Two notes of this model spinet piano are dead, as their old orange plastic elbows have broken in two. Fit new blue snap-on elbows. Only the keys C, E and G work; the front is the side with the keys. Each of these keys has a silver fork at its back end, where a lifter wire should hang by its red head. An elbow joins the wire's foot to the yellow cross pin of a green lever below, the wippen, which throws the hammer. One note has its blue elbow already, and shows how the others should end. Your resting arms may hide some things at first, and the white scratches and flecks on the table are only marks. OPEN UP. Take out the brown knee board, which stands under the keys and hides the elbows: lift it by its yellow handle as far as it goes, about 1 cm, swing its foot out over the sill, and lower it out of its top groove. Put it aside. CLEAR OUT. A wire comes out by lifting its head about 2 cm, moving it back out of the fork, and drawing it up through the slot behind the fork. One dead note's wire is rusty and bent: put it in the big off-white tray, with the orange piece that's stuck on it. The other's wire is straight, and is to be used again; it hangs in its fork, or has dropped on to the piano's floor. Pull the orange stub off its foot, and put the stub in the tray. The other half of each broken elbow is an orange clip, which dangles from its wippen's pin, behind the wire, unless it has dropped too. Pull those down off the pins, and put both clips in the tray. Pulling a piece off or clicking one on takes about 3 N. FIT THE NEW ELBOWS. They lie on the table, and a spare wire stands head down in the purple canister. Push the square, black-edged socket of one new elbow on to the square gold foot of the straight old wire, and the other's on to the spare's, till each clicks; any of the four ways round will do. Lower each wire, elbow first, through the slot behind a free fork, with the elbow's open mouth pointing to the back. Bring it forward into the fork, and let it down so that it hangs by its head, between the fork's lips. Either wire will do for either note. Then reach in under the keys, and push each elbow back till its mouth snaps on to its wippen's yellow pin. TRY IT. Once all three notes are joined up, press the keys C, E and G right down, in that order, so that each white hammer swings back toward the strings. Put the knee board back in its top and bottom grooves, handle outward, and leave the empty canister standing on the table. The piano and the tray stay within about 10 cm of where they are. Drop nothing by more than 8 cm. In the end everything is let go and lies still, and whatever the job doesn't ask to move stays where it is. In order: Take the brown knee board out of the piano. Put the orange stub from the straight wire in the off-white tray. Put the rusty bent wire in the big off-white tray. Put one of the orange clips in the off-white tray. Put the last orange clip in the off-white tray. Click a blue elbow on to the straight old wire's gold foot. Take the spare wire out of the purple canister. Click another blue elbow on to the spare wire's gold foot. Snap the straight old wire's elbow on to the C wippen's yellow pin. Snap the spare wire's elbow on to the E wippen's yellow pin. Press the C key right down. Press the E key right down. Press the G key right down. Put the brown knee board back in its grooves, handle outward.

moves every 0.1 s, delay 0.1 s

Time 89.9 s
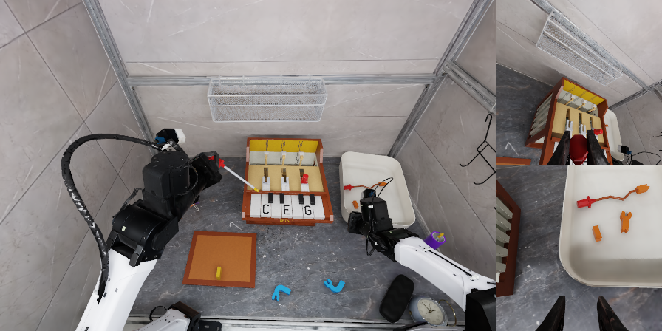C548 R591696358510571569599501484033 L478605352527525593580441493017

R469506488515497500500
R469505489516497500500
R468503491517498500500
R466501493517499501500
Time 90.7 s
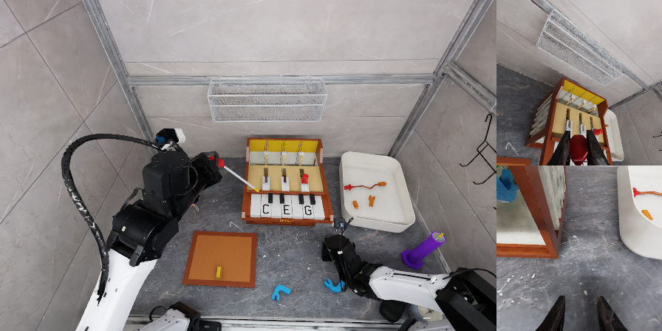C548 R568708347503556583600496499033 L478605352527525593580441493017

R460495507513503503500
R458490512513504504500
R455484517513504505500
R456483518512504505500
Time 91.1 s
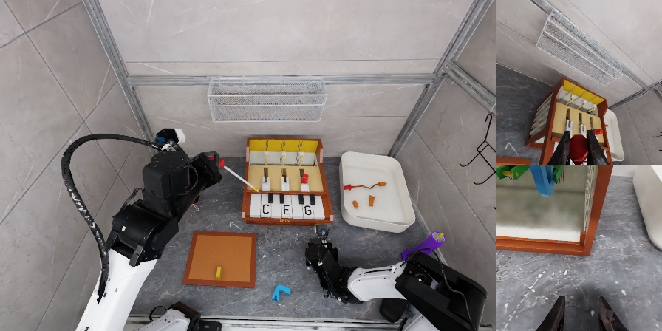C548 R554711347502549587600494501033 L478605352527525593580441493017

R457485517510504504500
R459487517509504503500
R459489517508504502500
R459490516507504501500
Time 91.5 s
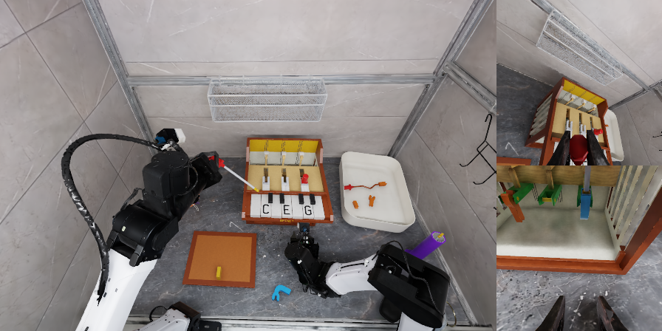C548 R540709352502540592600497499033 L478605352527525593580441493017

R459491515506504501500
R459493515505503500500
R461495514505503499500
R461497514504503498500
